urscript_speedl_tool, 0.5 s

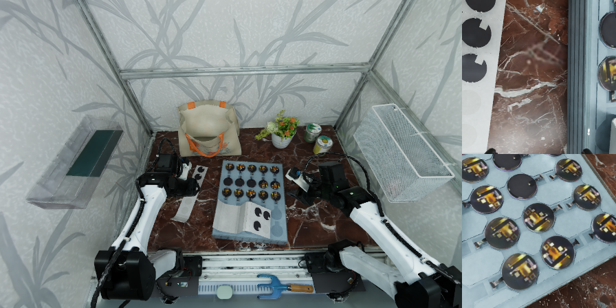R 226 713 358, -54 70 46, 54 -13 83, 51. L -183 724 363, 31 89 33, 95 -29 -10, 49. Camera 881, -3 80 60, 100 3 0

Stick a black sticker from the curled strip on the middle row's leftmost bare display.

speedl(in_tool([0.016, -0.138, 0.004, 0.45, -0.19, -0.33]), a=5) # right
rq_move(118) # right
speedl(in_tool([-0.101, 0.089, 0.031, -0.26, -0.47, 0.04]), a=5) # left
rq_move(124) # left
